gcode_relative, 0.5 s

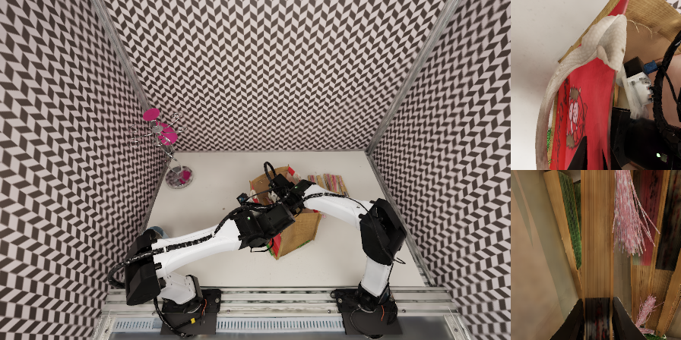R 271 -1 83, 3 31 -95, 33 -90 -28, 26. L 237 44 193, 69 -10 -71, 42 -75 52, 12. Camera -114 70 872, 64 1 -77, 0 -100 -1

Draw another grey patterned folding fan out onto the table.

T1 G91 G1 X23.1 Y-19.4 Z98.6 A0.2 B-16.7 C3.5 S0.0
T2 G91 G1 X0.0 Y0.0 Z0.0 A0.0 B0.0 C0.0 S0.0
